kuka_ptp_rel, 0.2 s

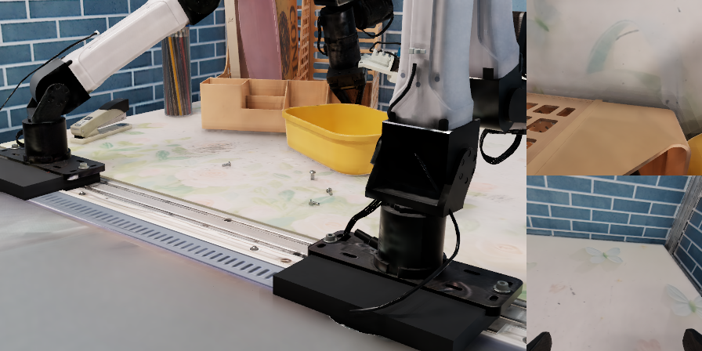R joints -2 88 13 65 4 -8, 367 -331 123, 98 -11 -19, -8 -99 15, 94. L joints -25 149 139 -64 -4 38, 517 76 52, 28 -6 -96, -86 -46 -23, 8. Camera -539 -562 296, 74 60 -30, 63 -78 0

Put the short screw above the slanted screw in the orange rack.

L: PTP_REL {A1 -0.03, A2 -0.02, A3 -0.17, A4 0.04, A5 -0.01, A6 -0.02}
L: GRIP(0.0)
